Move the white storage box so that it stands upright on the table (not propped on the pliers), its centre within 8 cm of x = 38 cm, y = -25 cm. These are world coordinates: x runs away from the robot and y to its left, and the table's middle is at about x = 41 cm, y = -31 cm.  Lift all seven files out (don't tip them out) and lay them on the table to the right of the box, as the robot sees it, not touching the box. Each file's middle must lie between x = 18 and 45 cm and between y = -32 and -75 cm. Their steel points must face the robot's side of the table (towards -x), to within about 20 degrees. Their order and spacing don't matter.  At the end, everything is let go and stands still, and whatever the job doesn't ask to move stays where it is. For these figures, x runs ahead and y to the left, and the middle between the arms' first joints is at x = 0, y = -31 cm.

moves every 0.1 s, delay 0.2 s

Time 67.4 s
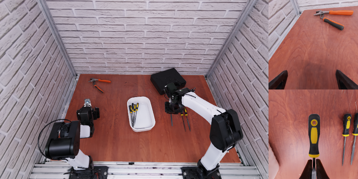C551 R565702363505598519600497491006 L424709376470547583595520524085

R524497504506496503494
R519502506507495503494
R515509507507494503494
R517515504507494502494
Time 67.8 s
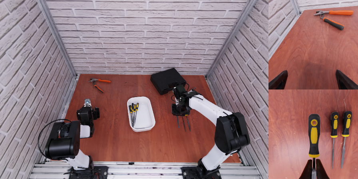C551 R575706361504598519600497492006 L424709376470547583595520524085

R515510507507496502494
R507507511508496502494
R500505513509497503494
R498507512508497502494
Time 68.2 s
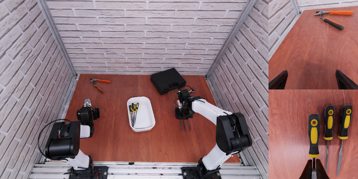C551 R581714359504598518600497495006 L424709376470547583595520524085

R499507509506498502494
R499506510505499502494
R500506509505500502494
R499504507504500502494
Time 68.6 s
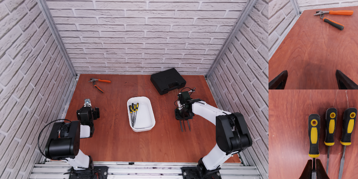C551 R582717360502598521600498498006 L424709376470547583595520524085

R499504506504500501494
R498504507504499501494
R498506507503499501494
R498504506503499501494
